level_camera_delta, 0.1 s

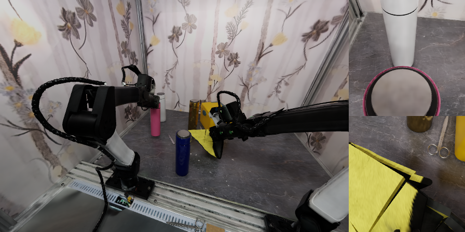R 188 391 527, -25 66 71, 94 -1 34, 9. L -122 310 717, 13 54 83, 99 1 -17, 50. Camera 536, 0 48 88, 100 0 0

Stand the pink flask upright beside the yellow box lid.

R500500500500500500491 L499495498501500500499
